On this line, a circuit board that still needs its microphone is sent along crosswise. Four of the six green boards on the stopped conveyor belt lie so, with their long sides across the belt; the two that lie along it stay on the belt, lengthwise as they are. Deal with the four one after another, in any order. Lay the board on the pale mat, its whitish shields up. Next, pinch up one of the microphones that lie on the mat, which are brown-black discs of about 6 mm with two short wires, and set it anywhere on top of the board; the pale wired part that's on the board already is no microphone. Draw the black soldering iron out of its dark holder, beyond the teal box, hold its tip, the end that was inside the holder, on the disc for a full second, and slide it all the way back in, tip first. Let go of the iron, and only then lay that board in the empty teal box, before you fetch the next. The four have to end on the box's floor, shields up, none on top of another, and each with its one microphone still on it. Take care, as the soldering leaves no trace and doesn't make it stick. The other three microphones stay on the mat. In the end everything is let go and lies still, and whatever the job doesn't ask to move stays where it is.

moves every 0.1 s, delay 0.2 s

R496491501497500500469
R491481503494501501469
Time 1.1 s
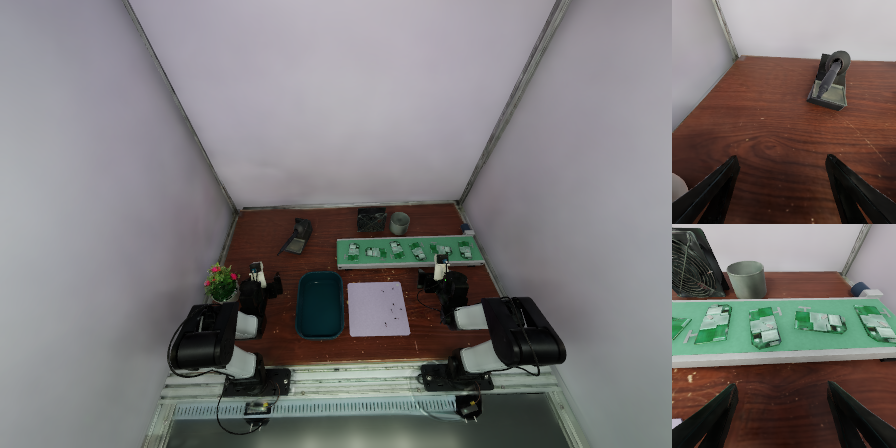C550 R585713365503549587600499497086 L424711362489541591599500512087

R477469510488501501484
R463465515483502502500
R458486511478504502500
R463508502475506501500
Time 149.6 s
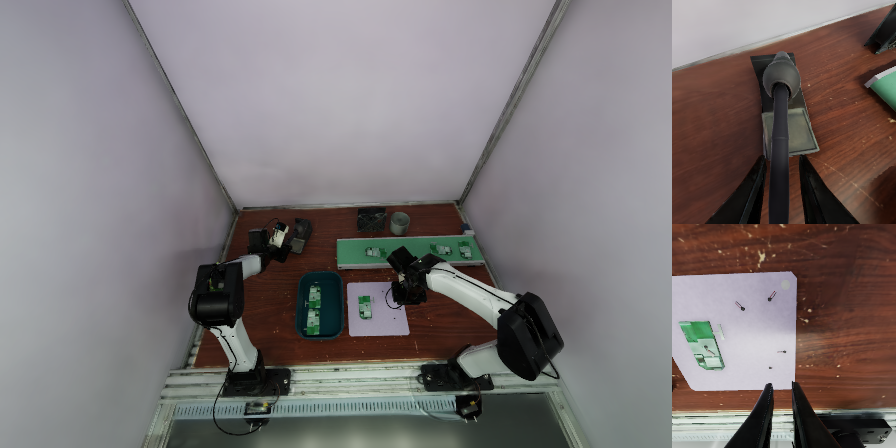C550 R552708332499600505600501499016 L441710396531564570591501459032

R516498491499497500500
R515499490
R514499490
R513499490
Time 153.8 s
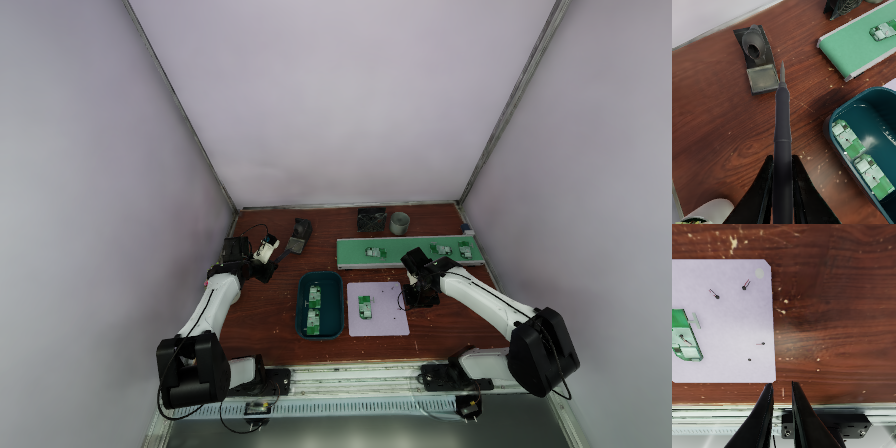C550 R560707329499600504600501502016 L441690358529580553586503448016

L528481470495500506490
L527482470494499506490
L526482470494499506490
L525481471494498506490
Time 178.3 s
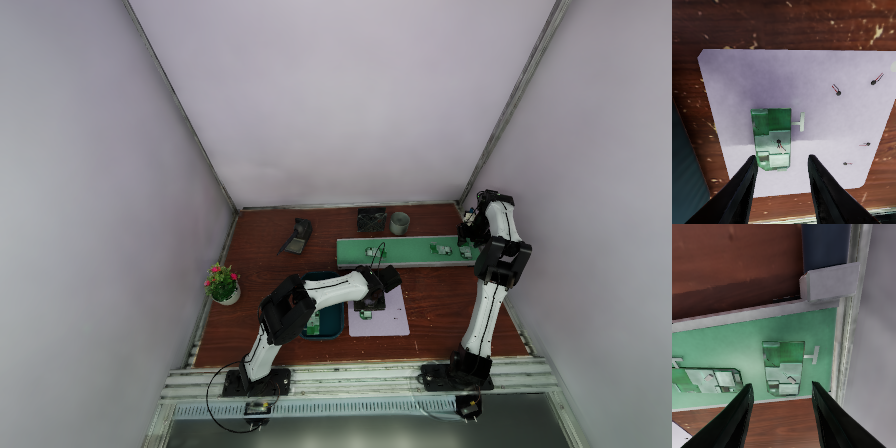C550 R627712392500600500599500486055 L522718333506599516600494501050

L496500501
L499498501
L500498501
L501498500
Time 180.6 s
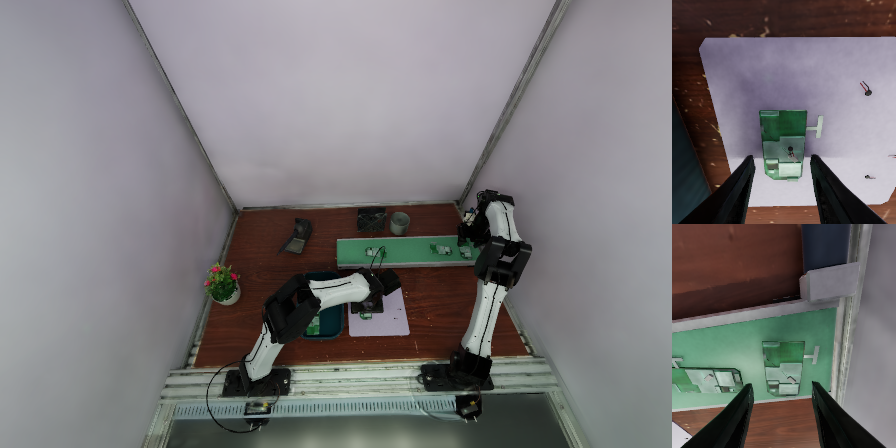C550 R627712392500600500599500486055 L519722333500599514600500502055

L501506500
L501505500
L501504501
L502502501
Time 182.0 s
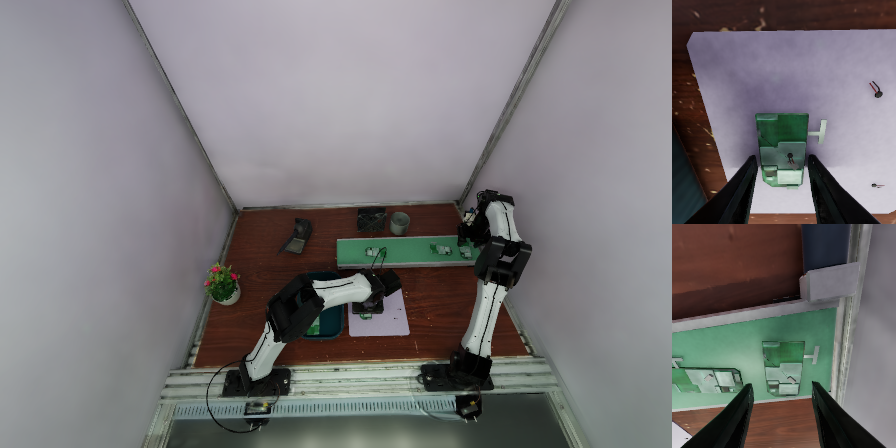C550 R627712392500600500599500486055 L519724333498599513600502501048

L499500500500500500495
L499500500500500500495
L499500500500500500495
L499500500500500500495
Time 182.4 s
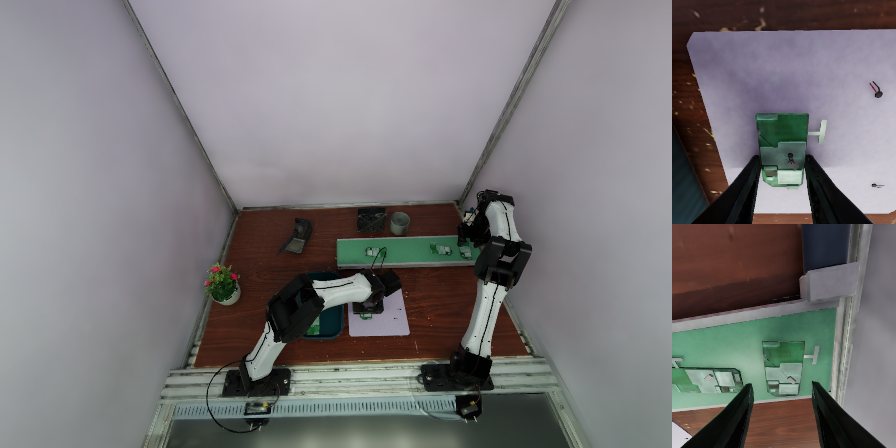C550 R627712392499600500599500486055 L519724333498599513600502501043

L499490500500500500508
L499480500
L499459500
L501439501
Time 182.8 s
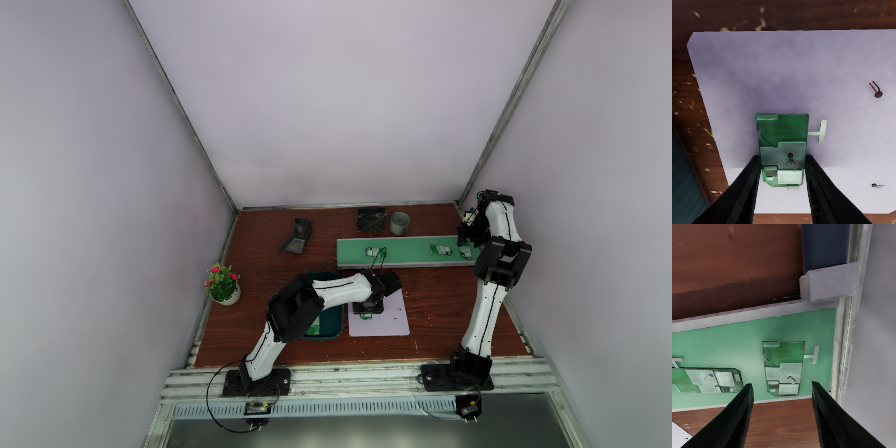C550 R627712392500600500599500486055 L519724332497599513600503501043

L490427505
L476422506
L460441507
L451462512
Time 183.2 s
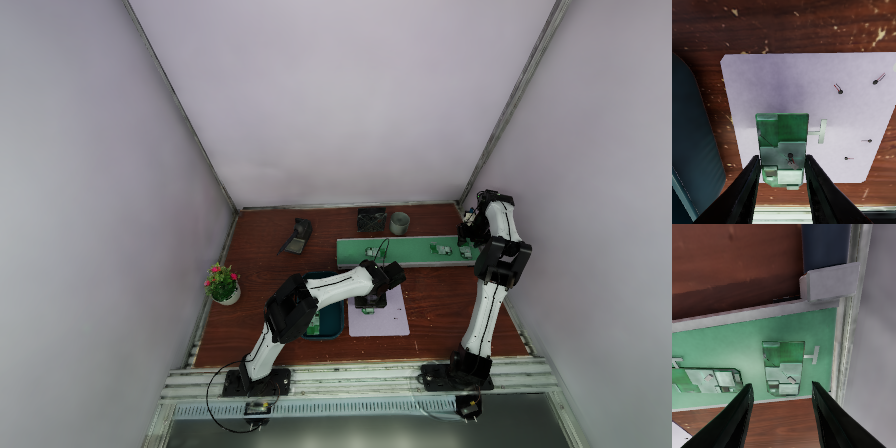C550 R627712392500600500599500486055 L519708333499599514600501501043

L448480514
L461492508
L467496508
L469497509500503498500
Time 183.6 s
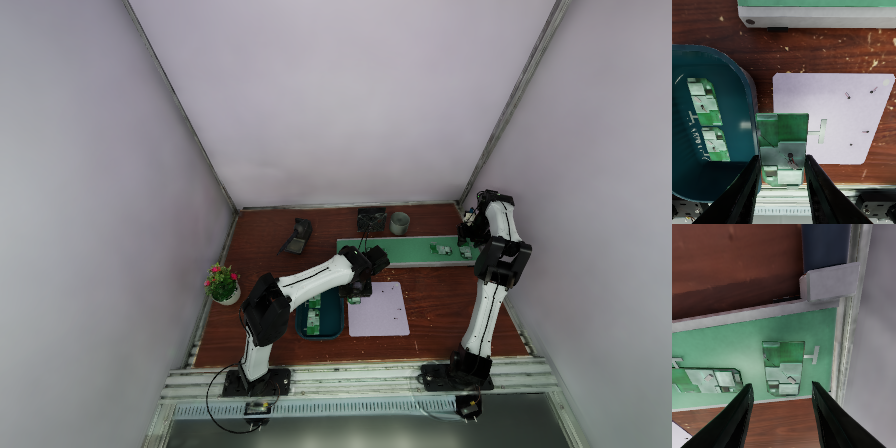C550 R627712392500600500599500486055 L504700338496599513600503504043

L467497510501502497500
L472495513502501496500
L482497510502502495500
L490501508502503495500
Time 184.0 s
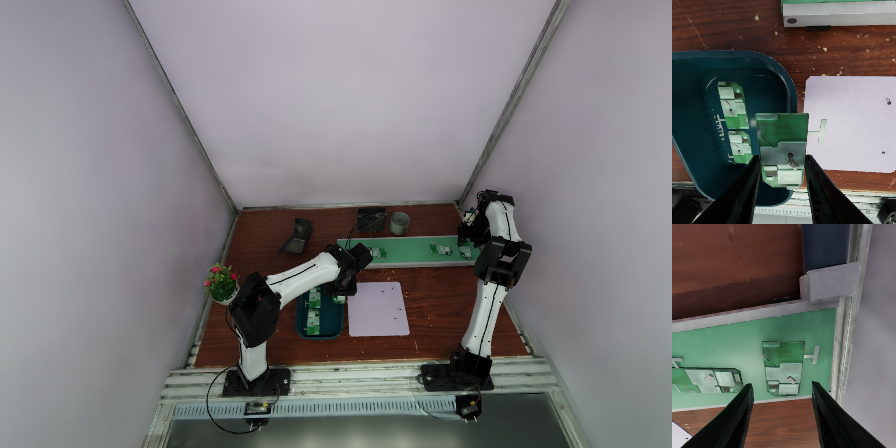C550 R627712392500600500599500486055 L493702340493599511600507504043

L492503505502502495500
L494501505502502495500
L496498505502501494500
L498496506502501494500
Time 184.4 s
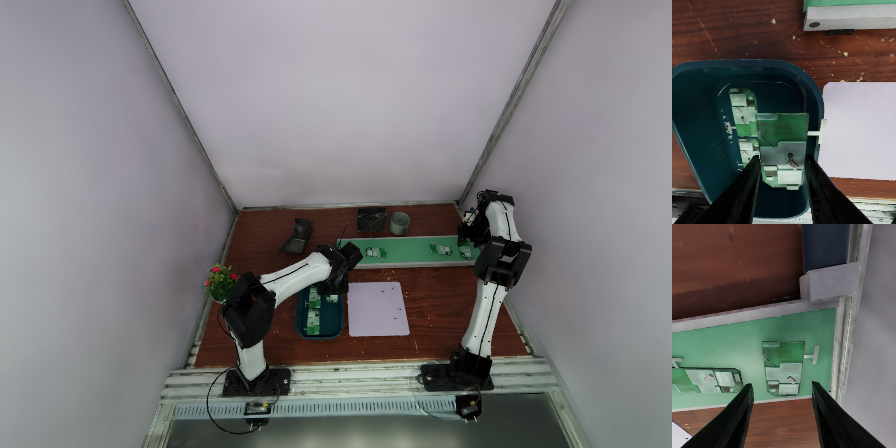C550 R627712392500600500599500486055 L488706341493599510600507502043

L498496505502501495500
L497497504502501495500
L497497504502500495500
L498495503502500495500
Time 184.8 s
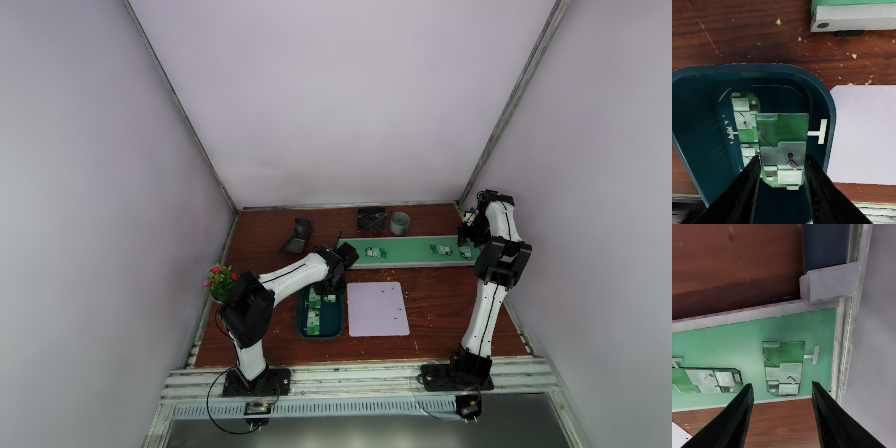C550 R627712392500600500599500486055 L487708342494599511600506501043

L500492503502500495500
L502491502502500495500
L502490502502500495500
L502491501501500495500
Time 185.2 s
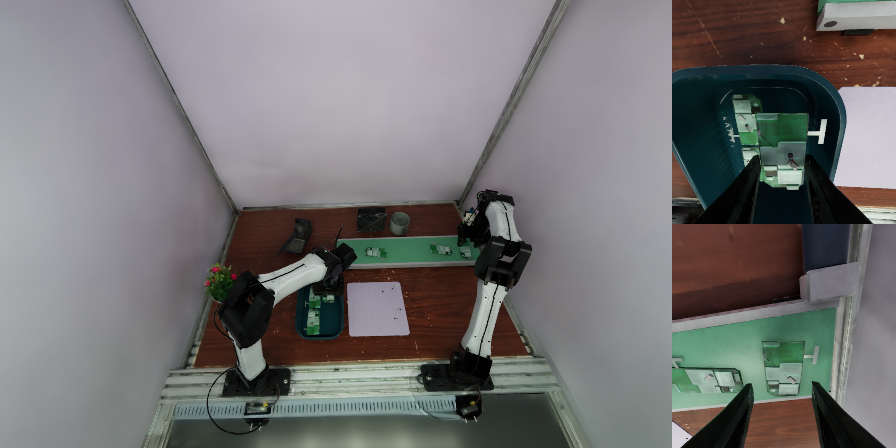C550 R627712392500600500599500486055 L486709342494599511600506502043

L501491501501500496500
L501492501501500496500
L501496501
hold
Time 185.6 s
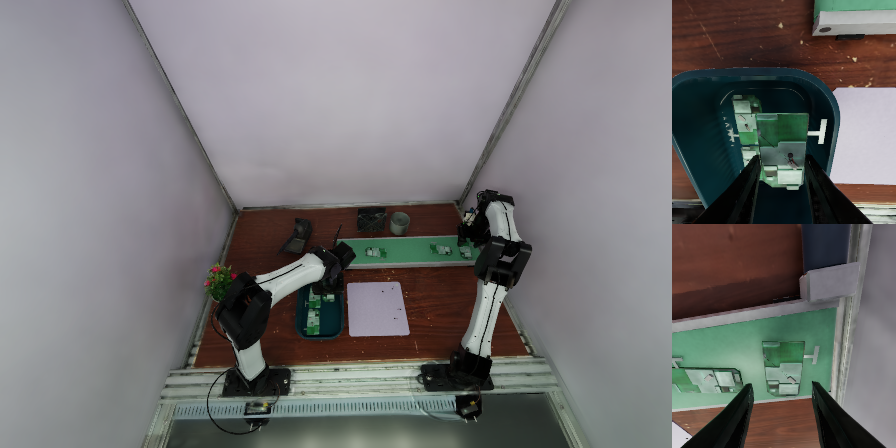C550 R627712392500600500599500486055 L486707343497599512600503502043

hold
hold
hold
hold
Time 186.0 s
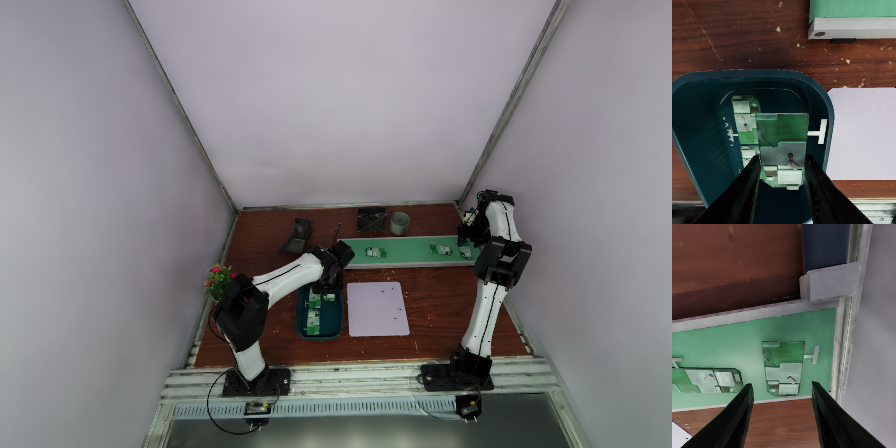C550 R627712392500600500599500486055 L486706343498599513600501502043

L499509501
L498516502
L498526503499499500500
L499529504
L501526505500498500500
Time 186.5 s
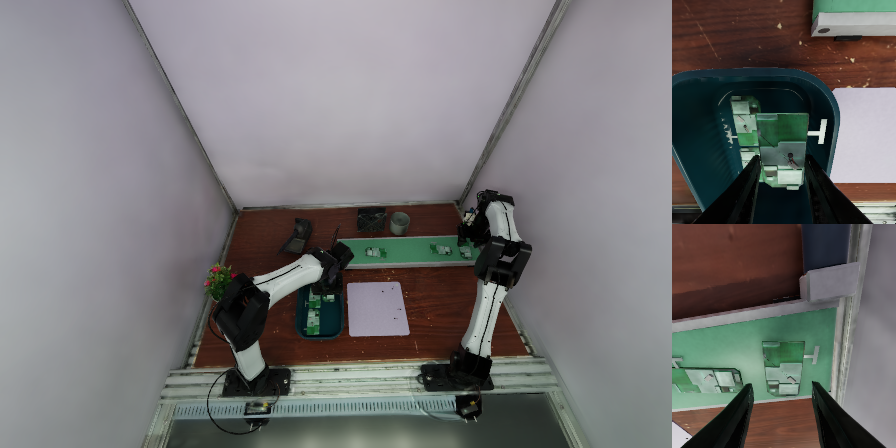C550 R627712392500600500599500486055 L485709343498599512600501502043

L502526504
L503523503
L502522502
L502520502
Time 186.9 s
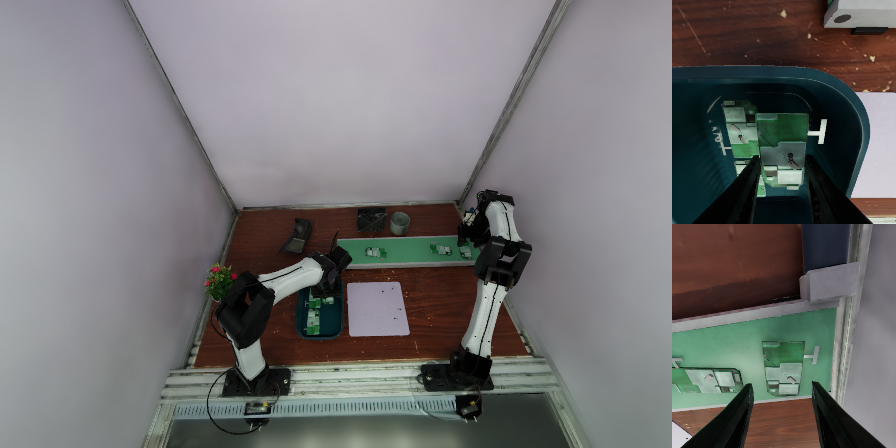C550 R627712392500600500599500486055 L485715343499599513600501503043

L501518502
L501517502
L500517500
L500516500
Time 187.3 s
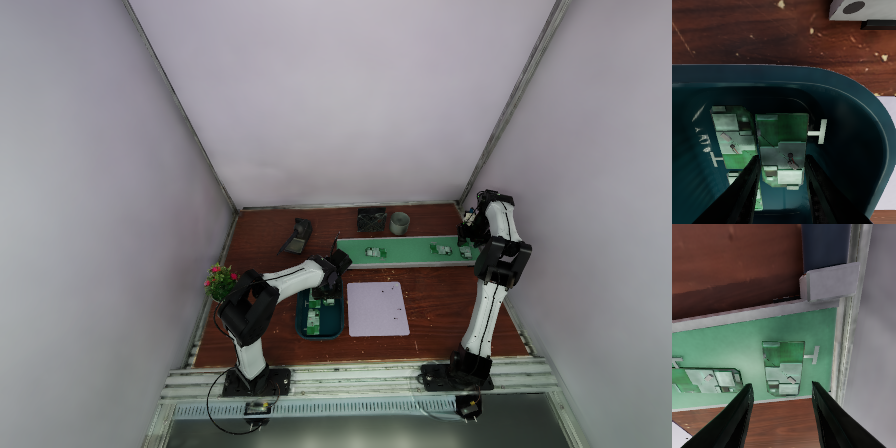C550 R627712392500600500599500486055 L486719344499599513600500503043

L500514500
L500513500
L500511500
L499510499
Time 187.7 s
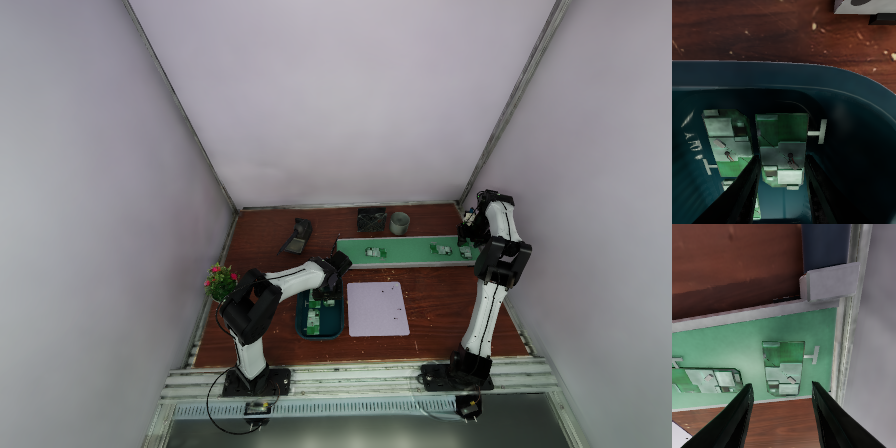C550 R627712392500600500599500486055 L486721344500599514600500503043

L499509499
L499509499
L498509498
L498507499
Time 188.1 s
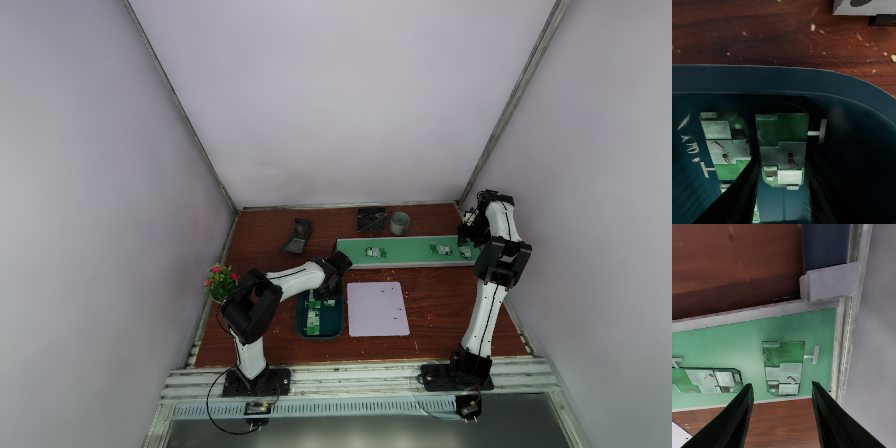C550 R627712392500600500599500486055 L486722344500599514600500503043

L499504499
hold
hold
hold
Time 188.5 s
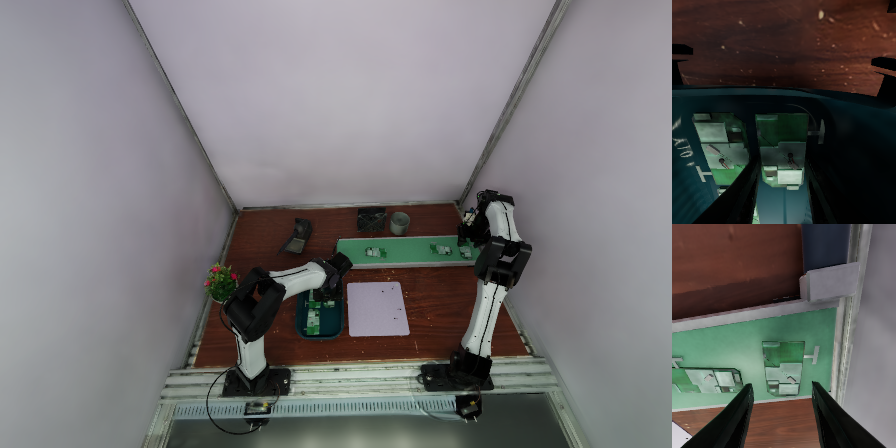C550 R627712392500600500599500486055 L486724344498599512600501503043

R500499500 L500500500500500500514
hold
R500504499 L500493500500500500496
R500509498 L500486500500500500491
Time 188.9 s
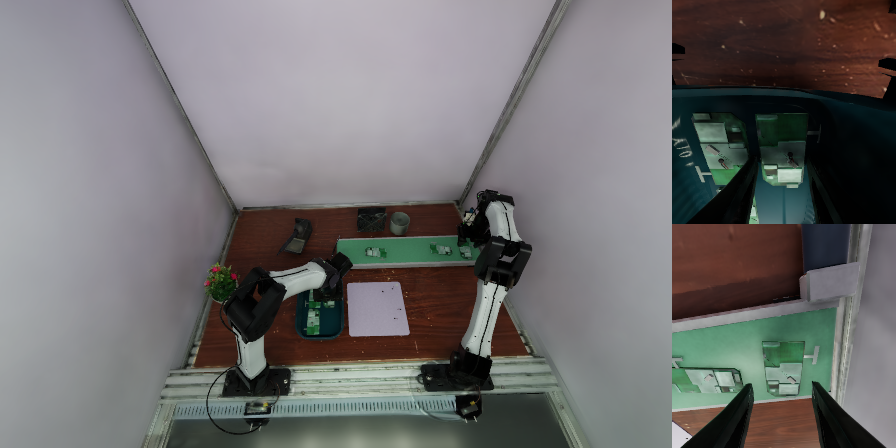C550 R627712392500600500599500486055 L486724344498599512600501503056

R500511497 L499471500
R500509499 L499458500
R502502502503500499500 L499453501
R503497504504500498500 L496453500
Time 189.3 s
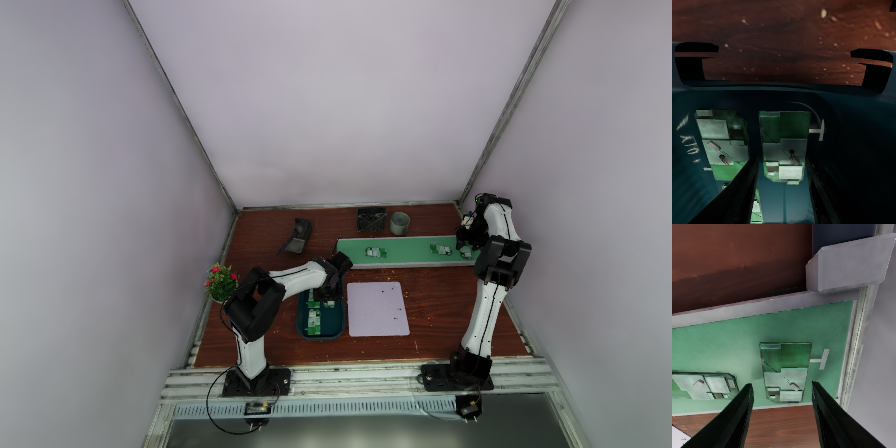C550 R626717389498600496599501486055 L485721343497599511600502503047

R502496504504500498500 L494459498
R503496504504500499500 L492466496
R502497504503500499500 L493469497
R502497504503500499500 L495471498
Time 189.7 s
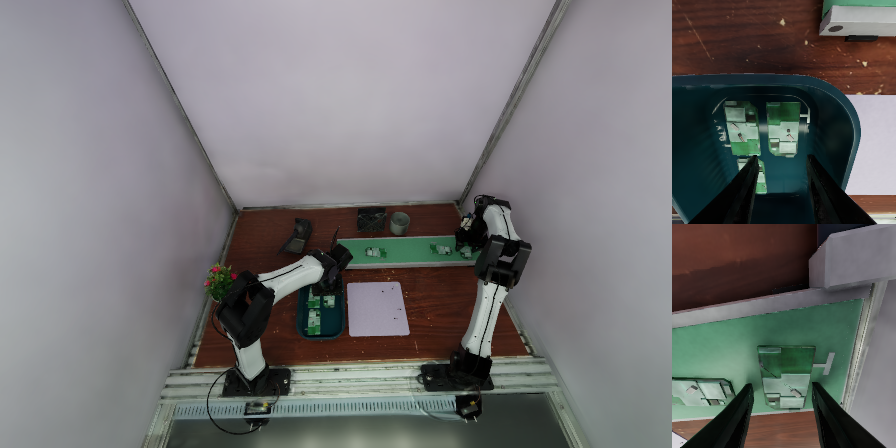C550 R626717389498600497599501486055 L485711344498599512600502504047

R502497503 L496473500
R502498501 L497474500
R501498500 L497475500
R501498500 L497475501
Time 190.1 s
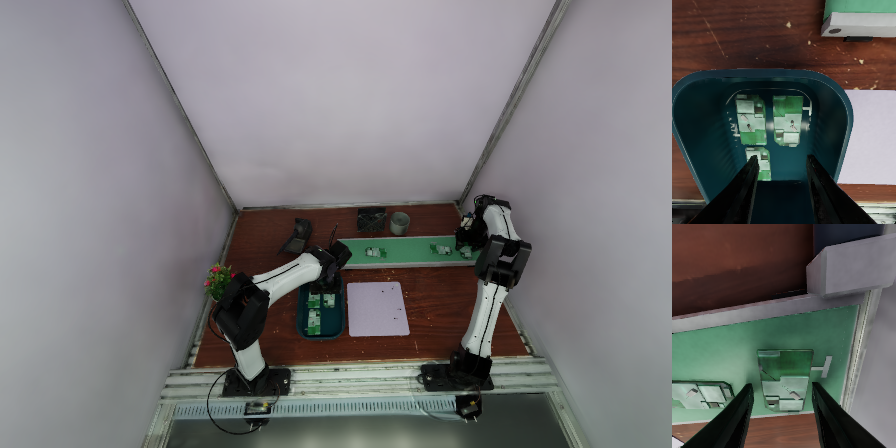C550 R627717390499600498599501486055 L484707343497599511600503504047

L498477501502501498500
R501499500 L498479502502501498500
R501500500 L499482502502501498500
L499484502502501498500
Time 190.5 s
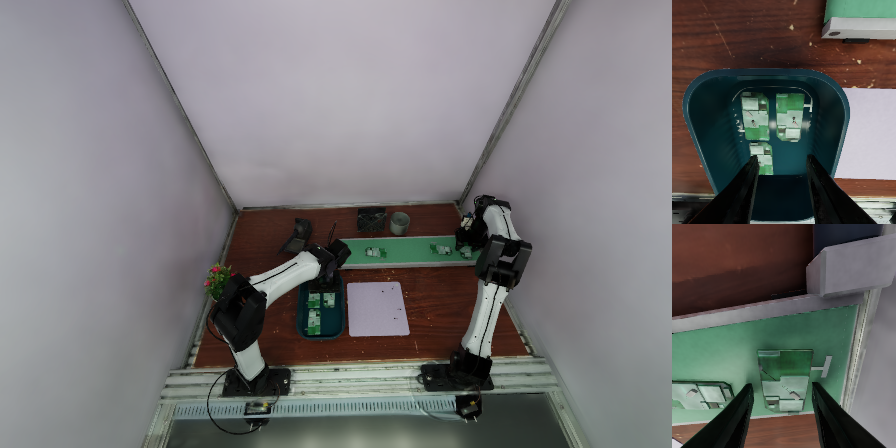C550 R627718390499600499599501486055 L483705343497599510600503504047

L500484502503501498500
L500484502503501498500
L501486502503501498500
L500491501
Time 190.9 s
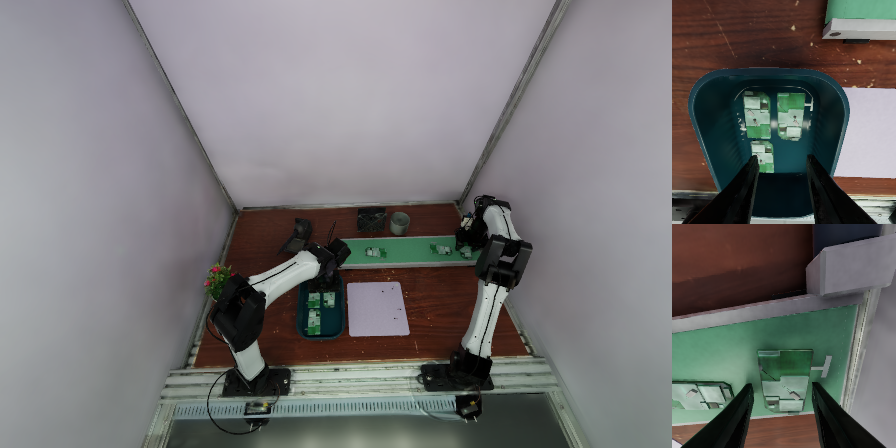C550 R627718390499600499599501486055 L483703343497599511600503504047

L499497500
hold
hold
hold
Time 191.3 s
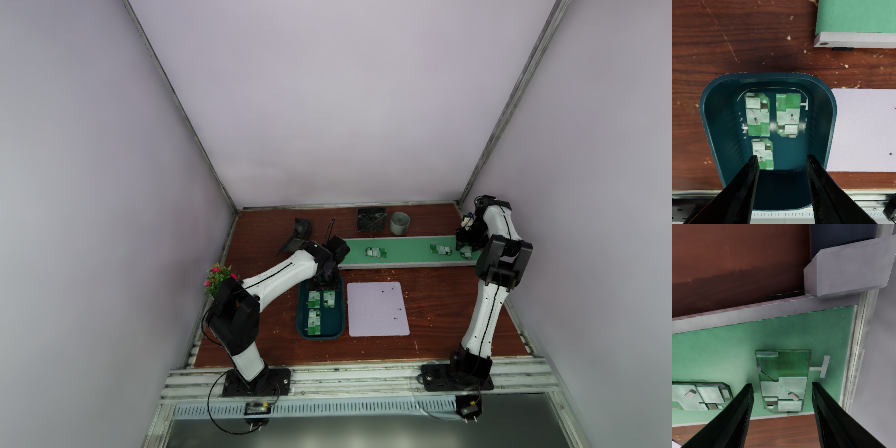C550 R627718390499600500599500486055 L483700343499599513600501504047

hold
R499500500500500500495
R499500500500500500495
R499500500500500500495
R498500500500500500495
R498500500500500501495
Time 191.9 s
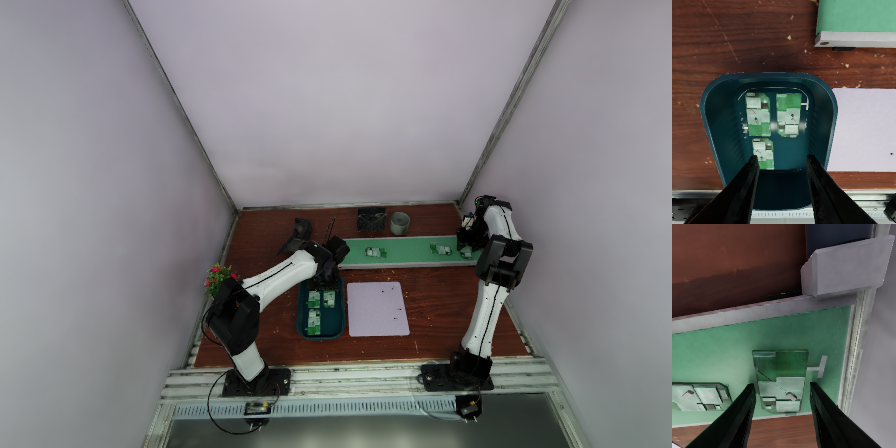C550 R627718390500600500599500486050 L483700343498599513600501504047

R498500500500500501495
R498500500500500501495
R498500501500500500495
R498500501500500500495
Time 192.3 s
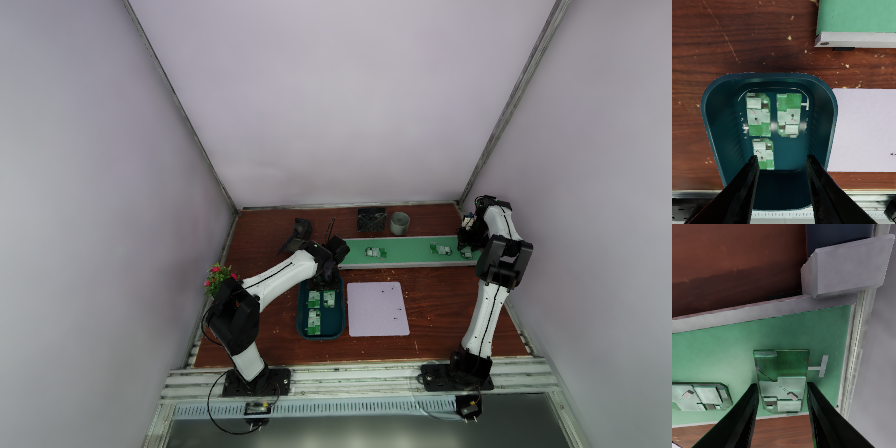C550 R627718390500600500599500486044 L483700343498599513600501504047

R499500501500500500495
R500500500500500500495
R498490499500500500508 L494495506502502499500
R496480499 L488489512505504499500
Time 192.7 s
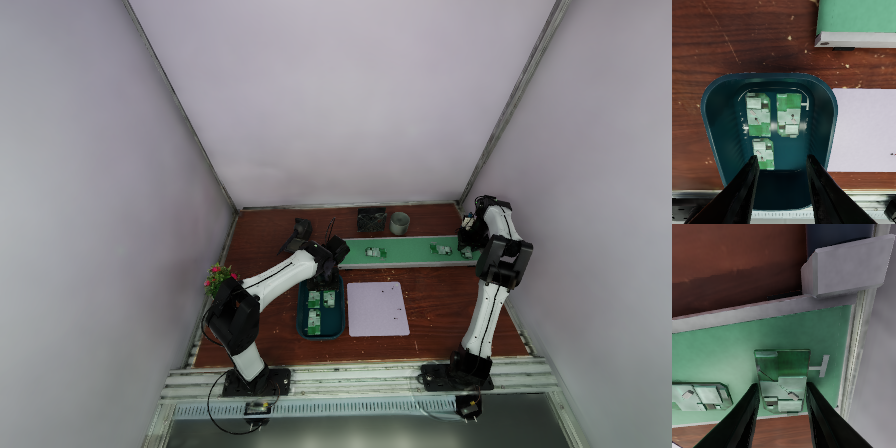C550 R627718390500600500599500486043 L483700343498599513600501504047

R482468492500499500500 L476479524511507498500
R469458485501498500500 L468469533516510496500
R458463480 L468471537518512496500
R453473479 L472478537518513496500
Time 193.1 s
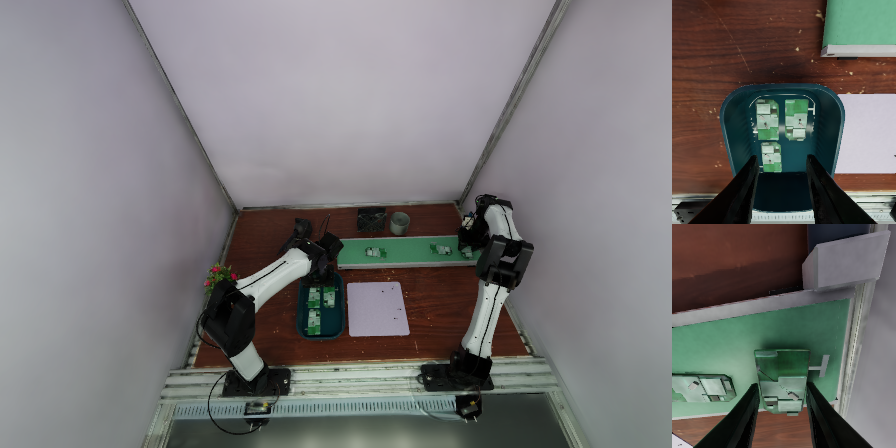C550 R625714388499600499599500487043 L476696348500598518600500501047

R456486482502499500500 L477486535517514497500
R473496491 L489493525512512498500
R475498494503502499500 L490493527512511497500
R473496493504502499500 L490493530514512495500
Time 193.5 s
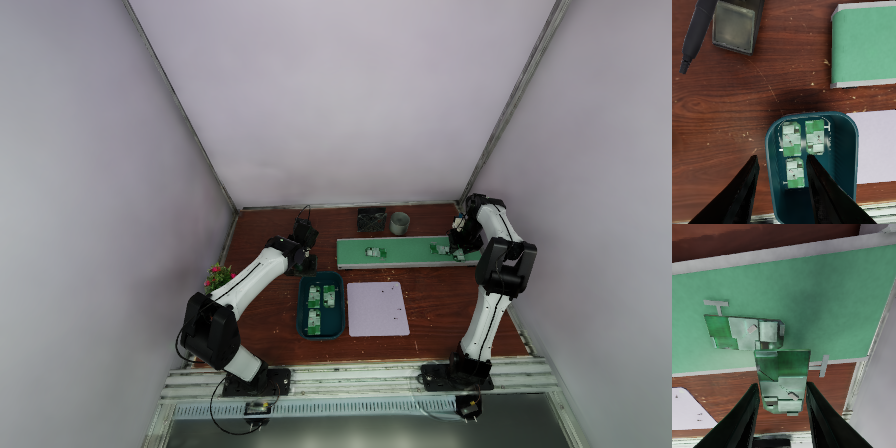C550 R609707379498600496600501492043 L464692357503595532600499494047

R465494487503502499500 L482494535516512494500
R472490494504501498500 L489493528513510495500
R472491495505501498500 L493490530515511495500
R472494492504502499500 L493490533516512494500
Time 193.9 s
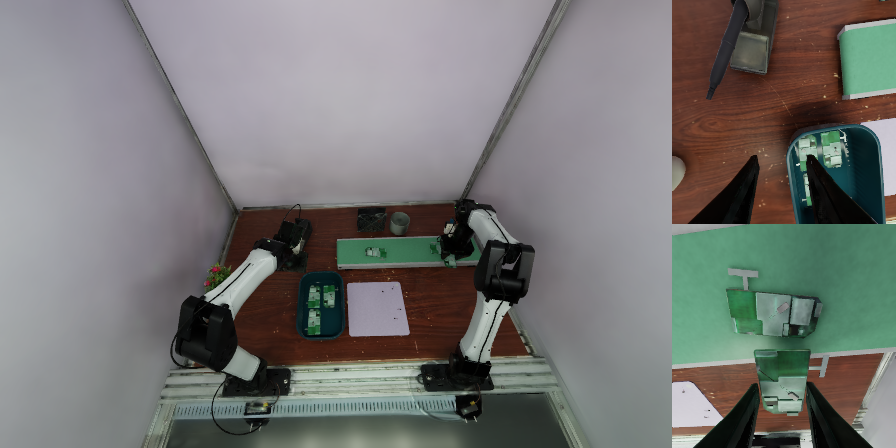C550 R600708374499600496600501493043 L455693364505592539599500488047

R465496486503502499500 L485492537517512494500
R460494485 L480492540518512494500
R459494486503501499500 L483491541520514494500
R461494486503502499500 L486493542520515494500
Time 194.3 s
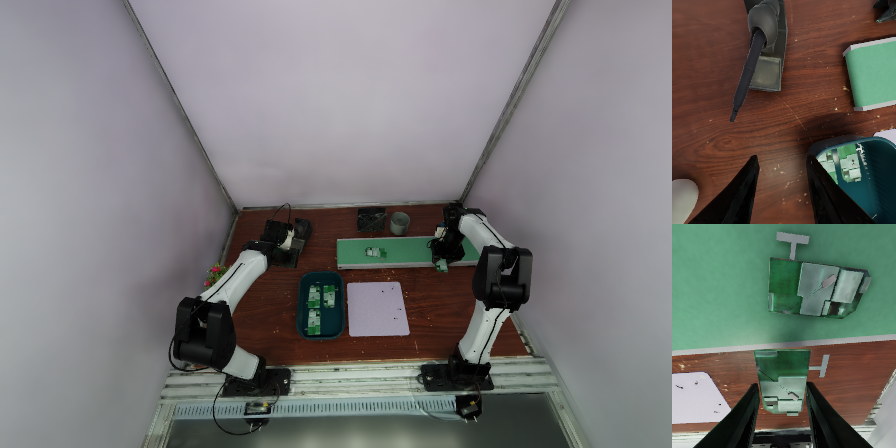C550 R589708369499600497600501494043 L447693371510587548598499482047

R462495486503502499500 L491501541519516494500
R462496485503502499500 L495507540519516495500
R461496484503503499500 L498510538519516495500
R475496491502503499500 L503503530516513496500
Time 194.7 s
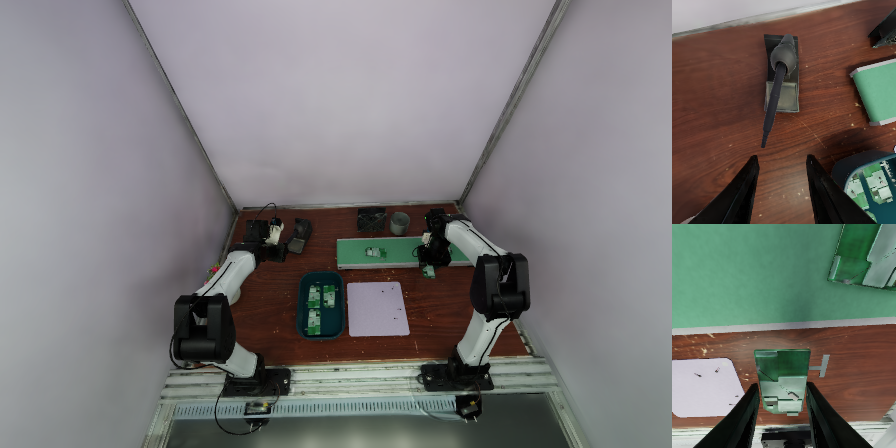C550 R576707362499600497600501497043 L439695380517579558596498474047

R475496491502504499500 L507503528517512496500
R472497489502504499500 L511505527517512496500
R465497484502503499500 L511514526517512495500
R460496482 L508510521513509496500
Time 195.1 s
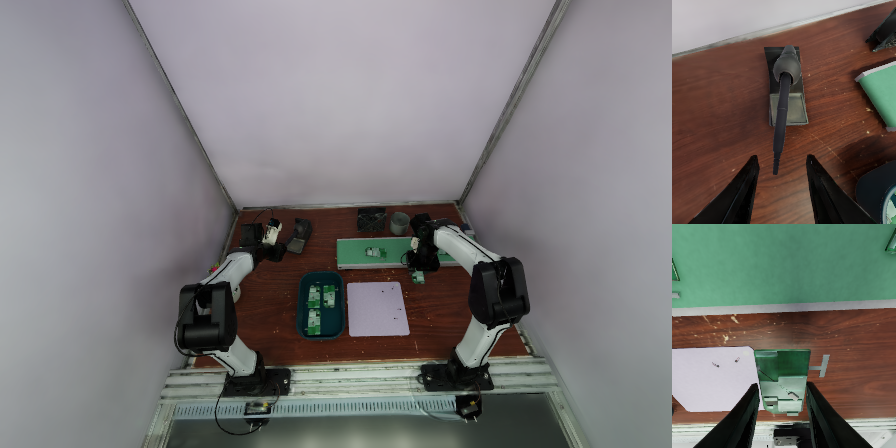C550 R566707358499600498600501497043 L438699386524573565594500465047

R461496483503502499500 L508499517511507496500
R462496483502503500500 L508488514511506497500
R462498483502503500500 L508487512509505497500
R462498483502504500500 L507490510507504498500
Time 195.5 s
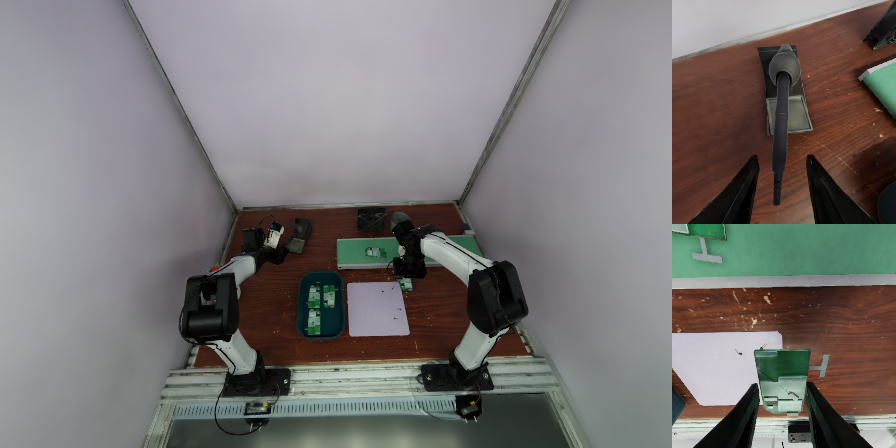C550 R553707351500600497600500501043 L438704389528569567592500462047

R462499482502504499500 L507493508506504498500
R474498489502504500500 L506494507505503498500
R475503490502504500500 L504497505503503498500
R472508490502504500500 L503500502
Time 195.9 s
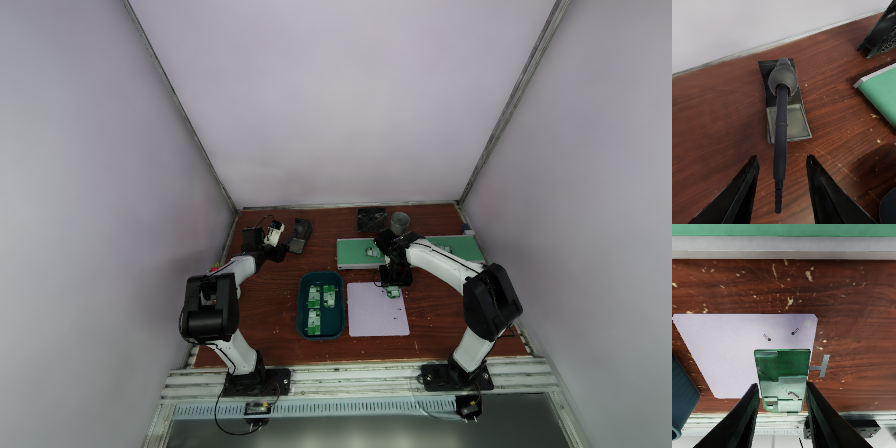C550 R540707344500600498600500503043 L439702391530565570591501459047

R466513486501503499500 L501502500
R463521484
R467528486500502498500
R473529490500503498500
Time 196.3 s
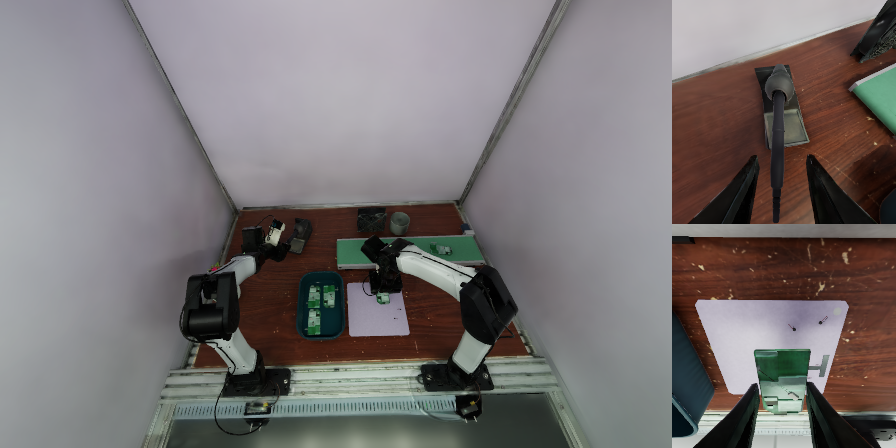C550 R530708339499600499600502503043 L440702391533563570591500458047

R479524493501503499500
R483521496501503499500
R486519497501503499500
R487519498501503498500
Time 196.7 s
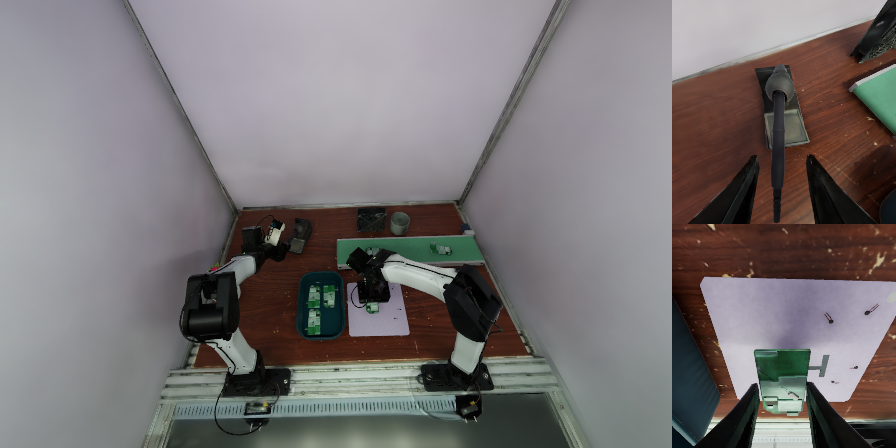C550 R523715335499600499600501503043 L440702392533563570591500458047

R490517498
R494516499
R498516501
R500514501
